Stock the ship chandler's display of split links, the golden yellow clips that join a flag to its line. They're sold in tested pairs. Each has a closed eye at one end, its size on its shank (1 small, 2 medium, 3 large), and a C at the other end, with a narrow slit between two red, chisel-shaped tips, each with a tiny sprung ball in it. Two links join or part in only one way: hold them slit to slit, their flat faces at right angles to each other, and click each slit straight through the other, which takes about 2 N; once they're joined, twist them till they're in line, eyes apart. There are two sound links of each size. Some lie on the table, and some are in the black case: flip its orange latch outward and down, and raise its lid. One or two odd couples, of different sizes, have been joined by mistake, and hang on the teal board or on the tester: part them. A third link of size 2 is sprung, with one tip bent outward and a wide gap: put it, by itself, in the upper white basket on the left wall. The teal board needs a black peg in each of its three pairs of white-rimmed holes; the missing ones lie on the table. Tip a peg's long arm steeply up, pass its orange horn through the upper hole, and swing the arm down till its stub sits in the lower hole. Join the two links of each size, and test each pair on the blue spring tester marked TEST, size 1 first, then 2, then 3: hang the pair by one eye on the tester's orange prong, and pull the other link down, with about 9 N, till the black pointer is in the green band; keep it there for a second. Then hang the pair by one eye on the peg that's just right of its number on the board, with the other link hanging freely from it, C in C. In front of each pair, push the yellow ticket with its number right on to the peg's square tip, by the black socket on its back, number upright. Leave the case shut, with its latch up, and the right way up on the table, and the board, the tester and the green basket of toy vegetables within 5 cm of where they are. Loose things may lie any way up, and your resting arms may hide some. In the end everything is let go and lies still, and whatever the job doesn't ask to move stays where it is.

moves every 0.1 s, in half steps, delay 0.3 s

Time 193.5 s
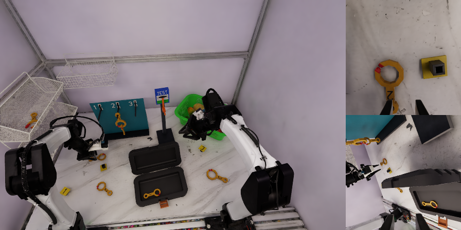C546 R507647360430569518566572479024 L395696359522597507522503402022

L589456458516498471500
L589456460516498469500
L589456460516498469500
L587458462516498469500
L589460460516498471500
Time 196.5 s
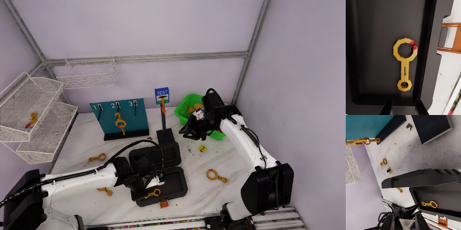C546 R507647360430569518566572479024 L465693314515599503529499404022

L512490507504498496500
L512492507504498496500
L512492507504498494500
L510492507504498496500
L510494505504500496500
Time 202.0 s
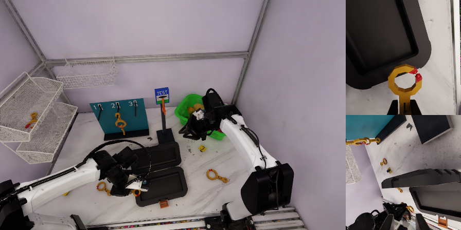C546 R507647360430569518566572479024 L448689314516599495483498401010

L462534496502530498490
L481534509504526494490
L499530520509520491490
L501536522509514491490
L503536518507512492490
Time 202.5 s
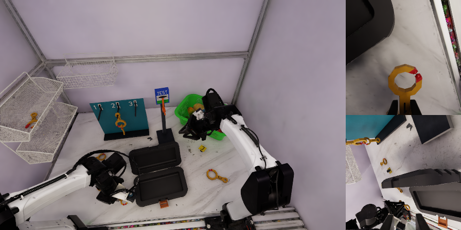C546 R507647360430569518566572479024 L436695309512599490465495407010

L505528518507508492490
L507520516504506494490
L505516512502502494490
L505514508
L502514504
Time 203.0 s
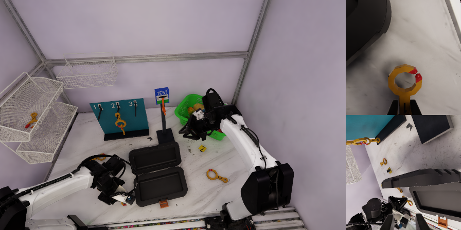C546 R507647360430569518566572479024 L435703311514599493457499410010

L502514504
L502514504
L502508504
L502502502
L502498502
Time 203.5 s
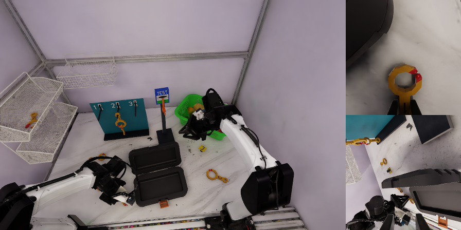C546 R507647360430569518566572479024 L435706312515599493456500410010

hold
hold
hold
L500498500500500500540
L500498498500500500540
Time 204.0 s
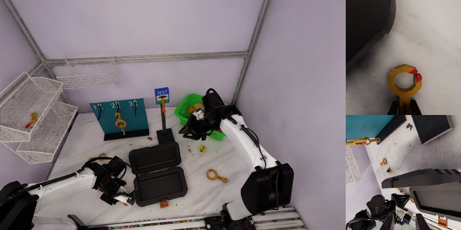C546 R507647360430569518566572479024 L436707313515599494456501410010

L500498498500500500533
L500498498500500500505
hold
hold
hold
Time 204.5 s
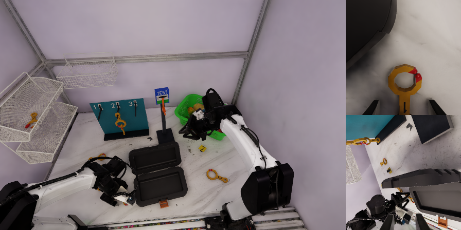C546 R507647360430569518566572479024 L436707313516599494456501410051

hold
L504466502
L508436505502500500500
L526408526508490501500
L543396545512478499500
L554400558512466501500
L556406566512458503500
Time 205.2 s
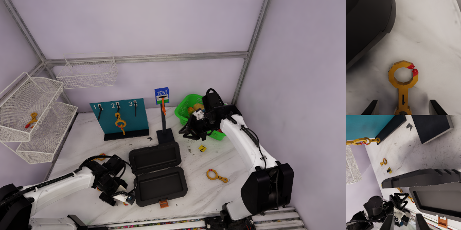C546 R507647360430569518566572479024 L436702313516599494456502410052

L557410572512452501500
L559412576514448499500
L559410580514446497500
L561408582514446493500
L562412586513448489500
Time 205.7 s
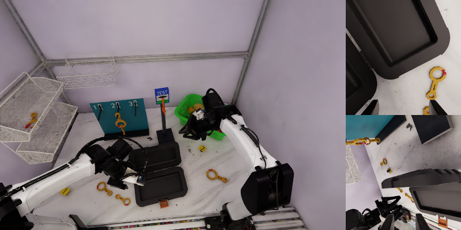C546 R507647360430569518566572479024 L449682325521598506473512404052

L562416588513450487500
L554442590503458484500
L546464591495466484500
L536484587491472483500
L524490566493480486500
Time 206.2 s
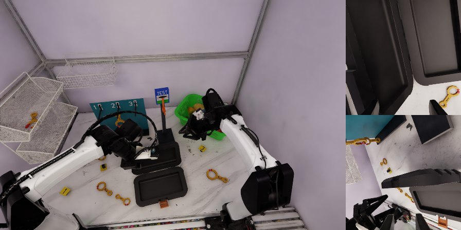C546 R507647360430569518566572479024 L462664339525595519502519402052

L525490554493486484500
L527486548495490484500
L529486552495492484500
L525492550497492486500
L521494541497494488500
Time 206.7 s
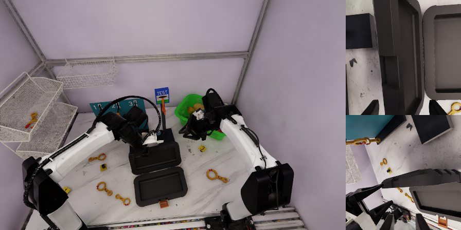C546 R507647360430569518566572479024 L467662350530594516516512402052

L518492535499494488500
L518490535499494490500
L516492535501494490500
L518492537501494490500
L516494535501496492500
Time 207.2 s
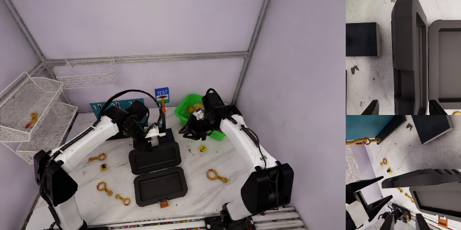C546 R507647360430569518566572479024 L470662356535593512519506402052

L514492531503496492500
L510494525502496494500
L507494520502496494500
L507494520504496496500
L507494520504496496500
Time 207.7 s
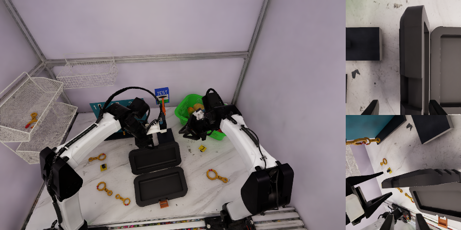C546 R507647360430569518566572479024 L472662359538592511520503402052

L507494520504496496500
L505496520504498496500
L505496516
L505496510
L506496506
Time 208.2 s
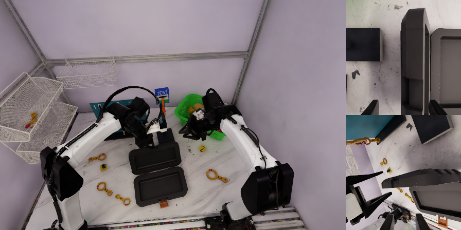C546 R507647360430569518566572479024 L472661360539592511521503402052

L504498502
hold
hold
hold
hold
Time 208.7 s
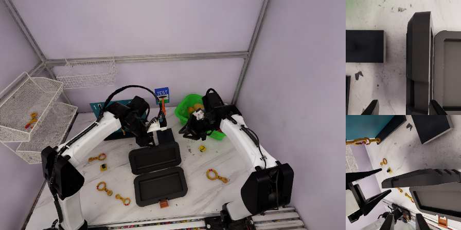C546 R507647360430569518566572479024 L473661361540591512522504403052

hold
L505524486
L510550475
L510558465502502502500
L512538463508502501500
L517526449514502505500
L514512447522498507500
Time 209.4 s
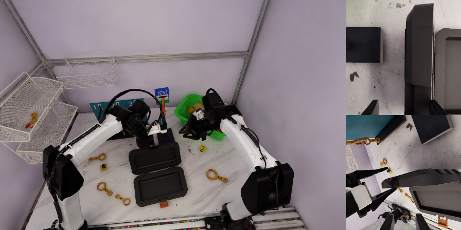C546 R507647360430569518566572479024 L473666361540591512522503403052

L514478443536496506500
L515466427540496507500
L515476419542496509500
L515488423542494509500
L513502431544492509500
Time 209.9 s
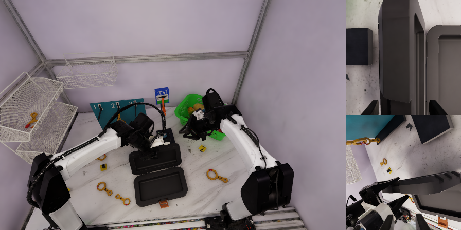C546 R507647360430569518566572479024 L476671350537590521520514403053

L508510436546490509500
L506518444548488507500
L505520450548486507500
L505524460552484503500
L506526466554482502500
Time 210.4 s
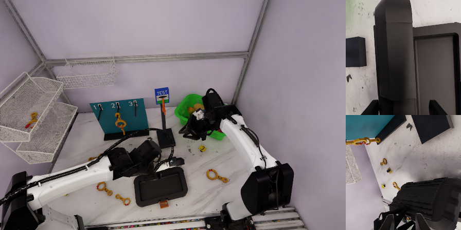C546 R507647360430569518566572479024 L481671330534586539513536408053

L504528474556482500500
L505528480556482498500
L505530492552482497500
L500534496548484499500
L498522500540484497500
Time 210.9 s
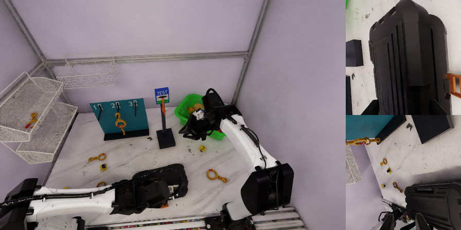C546 R507647360430569518566572479024 L484681316529576558508558419053

L498510498536486494500
L499496492530488494500
L497490488524488496500
L490488493518490497500
L490484497516490499500
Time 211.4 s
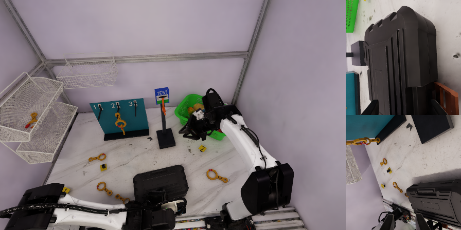C546 R507647360430569518566572479024 L486690311527564572509573432053

L490478497514490499500
L492476495514492501500
L494476494514492501500
L492478495514492503500
L490480495514492503500
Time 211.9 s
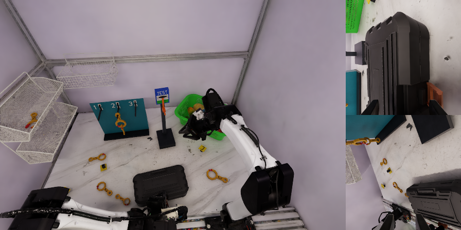C546 R507647360430569518566572479024 L487690307527561575511575435053

L488482499514492503500
L488484505514494503500
L487486509514494503500
L489486511514494503500
L489486511514494503500
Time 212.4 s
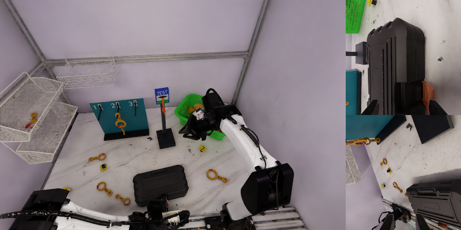C546 R507647360430569518566572479024 L488688304527561575512575435053

L489486511514494503500
L491486509514496503500
L496488506510496501500
L498492504506498500500
L500496502
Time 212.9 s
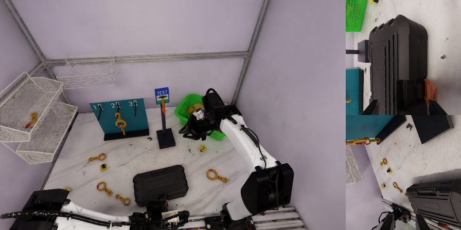C546 R507647360430569518566572479024 L487688304525559577512577437053

hold
hold
hold
hold
L501506490490496503460
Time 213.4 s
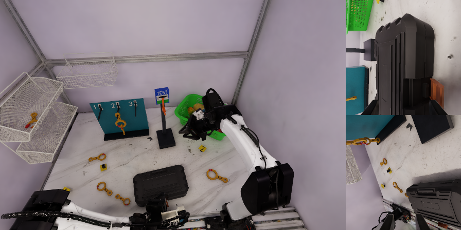C546 R507647360430569518566572479024 L486686305524556579513579440053

L501508478482492505460
L502514468471490508465
L494522462465490510486
L487530459461488513500
L483534457461488515500
L485534455459488517500
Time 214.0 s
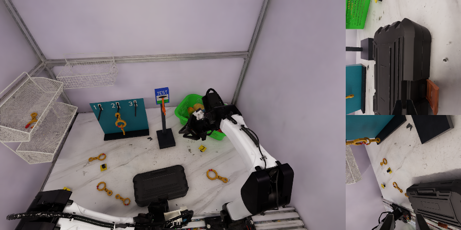C546 R507647360430569518566572479024 L489685303521560577515576436001

L483534453459488517500
L480540463463488516500
L478546472465488516500
L477564488473492512500
L480574501479494509500
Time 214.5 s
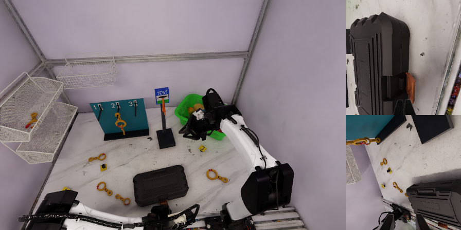C546 R507647360430569518566572479024 L490688297513575565517563424000

L483576509486496505500
L485576511490498505500
L489558509490500503500
L491542509492502503500
L491518515492502501500
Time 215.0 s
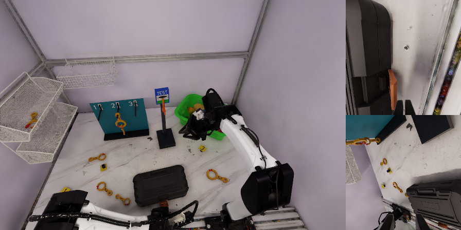C546 R507647360430569518566572479024 L487698296507581558518556419000

L487506519492502503500
L482496523492502505500
L480486525492502505500
L482482525492504503500
L482480523494504502500
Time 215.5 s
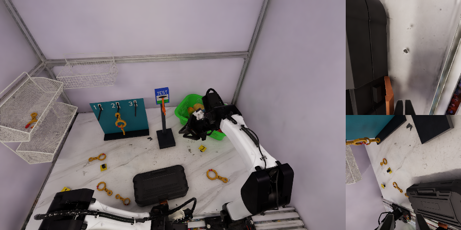C546 R507647360430569518566572479024 L487702299506582557518556419000

L483484519494504502500
L483492513494504502500
L483496513494502502500
L483496515494502502500
L481496517494502502500
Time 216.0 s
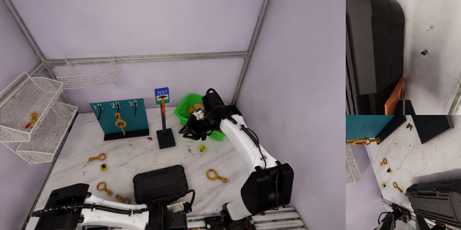C546 R507647360430569518566572479024 L487699304506582557518555419000

L483496513494502502500
L486496507494502502500
L486498503
L486498503
L486498505
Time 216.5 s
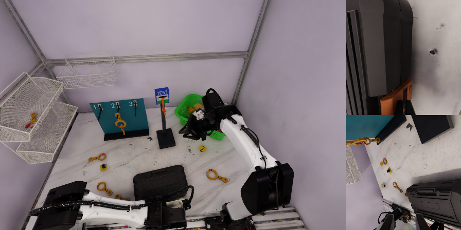C546 R507647360430569518566572479024 L486698306505583556517555418000

L486498503
L486498503
L490498503
L492500503
L494500504
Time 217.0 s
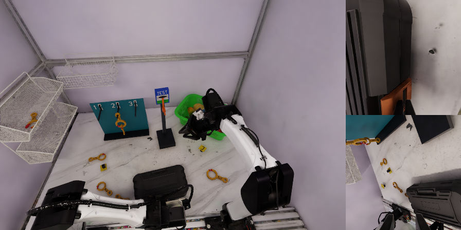C546 R507647360430569518566572479024 L485698306506584555517553417000

L496500504
L496500504
L496500504
L496500504
L496500502
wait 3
L503474482502500500540
L506448462502502500540
L510414465502502500528
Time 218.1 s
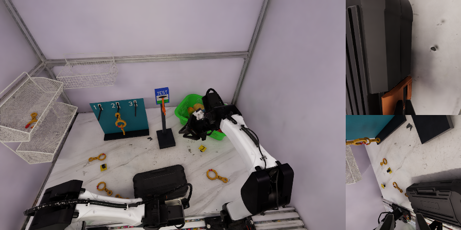C546 R507647360430569518566572479024 L485698306506584554517552416000

L522388471503500492500
L511394491499496486500
L494412506499490486500
L472442528497482480500
L467460548500476470500
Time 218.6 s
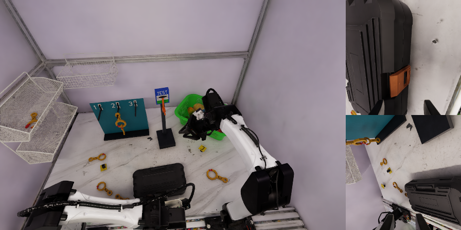C546 R507647360430569518566572479024 L484687304505583556516554418041

L479476539500480470500
L481484539502482466500
L493486544503482460500
L500488538502484464500
L501480546505482460500
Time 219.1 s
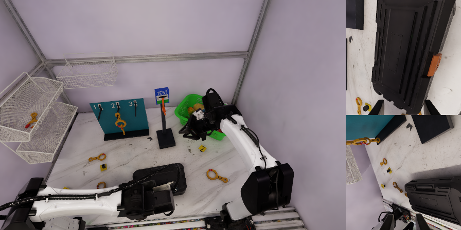C546 R507647360430569518566572479024 L475676312505581558531554422041

L505478550507482456500
L505484542506486462500
L503478550509486458500
L506474555513486457500
L509476547511488461500
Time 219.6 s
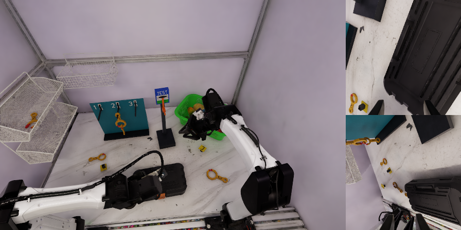C546 R507647360430569518566572479024 L466675322508578562551550431041

L509472553513488459500
L510470559515488457500
L513474551515490461500
L512470555517492459500
L514464559521492455500
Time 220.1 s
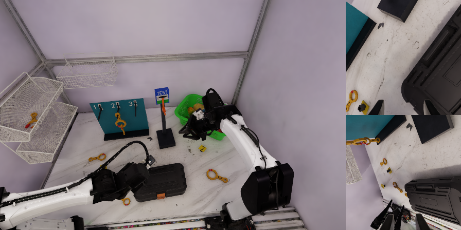C546 R507647360430569518566572479024 L458674332509572569568546443041

L514466555519492459500
L514460559521492457500
L516456565525492456500
L516460557523494461500
L514456563527494460500
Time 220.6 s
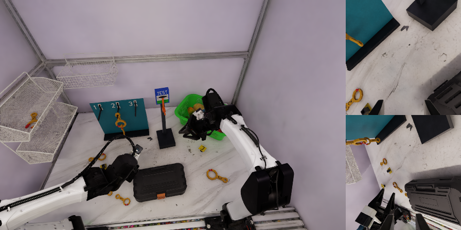C546 R507647360430569518566572479024 L449673343507564577582540460041

L514450569533494458500
L514456563529496462500
L514452567532496464500
L513448575537494462500
L516456565532496466500
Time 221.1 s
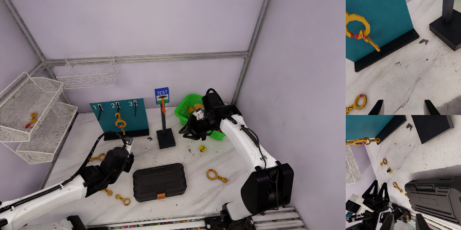C546 R507647360430569518566572479024 L442671353502554584592532477041

L509454571534494466500
L507446577540492467500
L510448569536496468500
L506448567540494469500
L506444565542494469500
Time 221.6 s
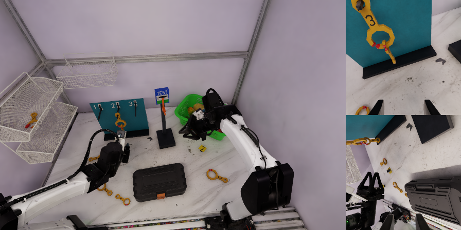C546 R507647360430569518566572479024 L435669364496543590597524493041

L504444566542494471500
L511448551534498476500
L513444543533500478500
L515444541533502478500
L515448543531500480500
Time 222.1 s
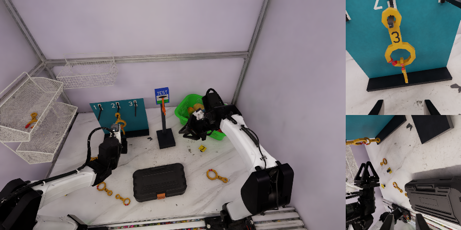C546 R507647360430569518566572479024 L429668374488532594598516507041

L517450541531502480500
L520446537529504482500
L520442537531504482500
L522440537529504482500
L524442538529504482500
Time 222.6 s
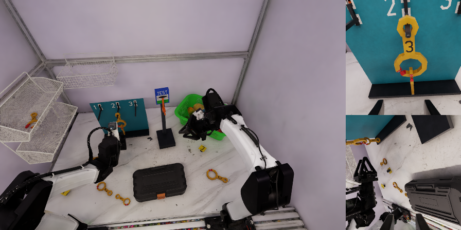C546 R507647360430569518566572479024 L426667379483525595598512514041

L524442536529506482500
L526444530527508484500
L528448526525510486500
L533448522523510487500
L533450522521510487500
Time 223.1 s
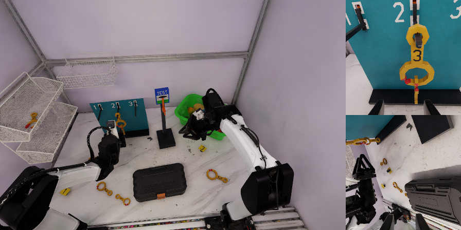C546 R507647360430569518566572479024 L424666381480521596598509519041

L533454522521510487500
L535454522521512487500
L531458518519512489500
L525466512515510491500
L518474507511508493500
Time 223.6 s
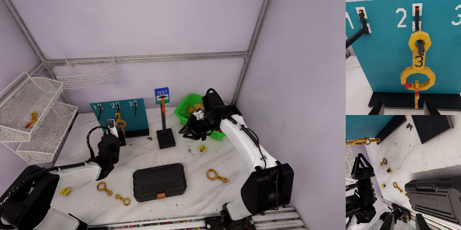C546 R507647360430569518566572479024 L424665382479519596598508520041

L512484503506504496500
L508496501
L504502498
L502504498
hold
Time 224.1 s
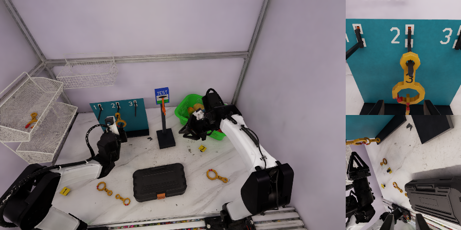C546 R507647360430569518566572479024 L427660385483512598599501517041

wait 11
L497502518
L496502534500502500500
L497498544
L493494542
L492490536
L490492529
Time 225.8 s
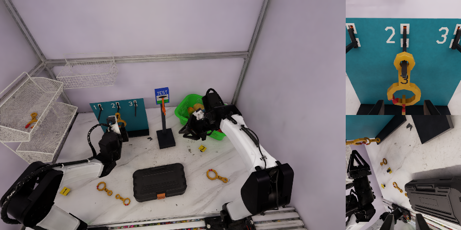C546 R507647360430569518566572479024 L428661387485513598599501515041

L490496527
L488496525
L490494525
L490492525
L491492519
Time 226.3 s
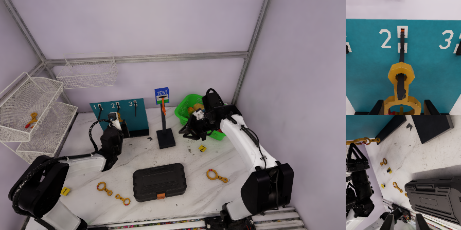C546 R507647360430569518566572479024 L428661393485513598599501515041

L489494513
L489494509
L489494507
L489494507
L489494507
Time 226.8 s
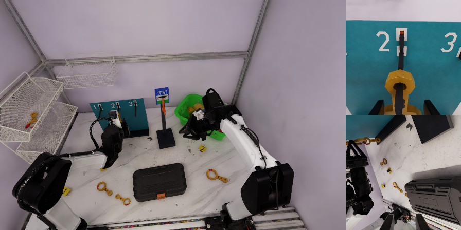C546 R507647360430569518566572479024 L428661395486513598599500515041

L491494507
L496496504
L500498502
hold
hold
R488500493514492495515 L500500500502500502460
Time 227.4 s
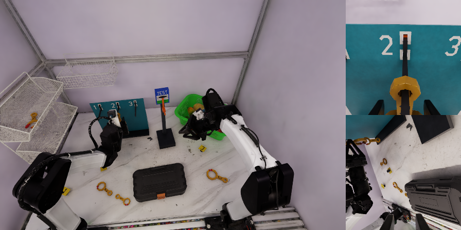C546 R507647360430569518566572479024 L426660396485512598599501515041

R477500486529486492515 L500500500502500502460
R471500484541480489509 L505498480500500500481
R469494482551478487500 L511496461500500498485
R472490492557480488500 L514496437500500498485
R472490496559482488500 L513496417500500498485
